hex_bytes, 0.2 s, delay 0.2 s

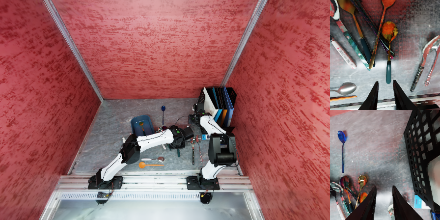R 218 780 541, -8 86 50, 99 12 -4, 31. L 92 827 352, 9 98 17, 99 -10 6, 27. Camera 901, 1 77 64, 100 -1 0

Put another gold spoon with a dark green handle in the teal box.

7FA804804800800800A8E800801804800800800B25
